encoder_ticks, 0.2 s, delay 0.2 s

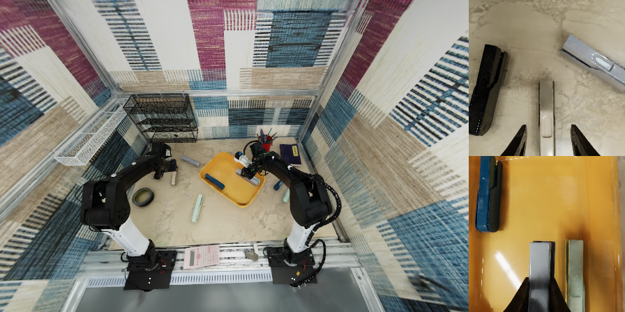R joints 18 104 77 -39 -21 -27, 384 -120 98, 23 46 -86, 77 -63 -13, 20. L joints -1 105 74 -30 -3 -6, 448 307 86, 48 5 -87, 10 -99 -1, 44. Camera -49 -65 794, 63 0 -78, -2 -100 -1
2253,3234,2924,1601,1809,1741,20,2034,3238,2893,1706,2009,1979,44

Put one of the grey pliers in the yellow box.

2250,3283,2892,1674,1804,1734,0,2040,3286,2867,1789,2012,1984,44
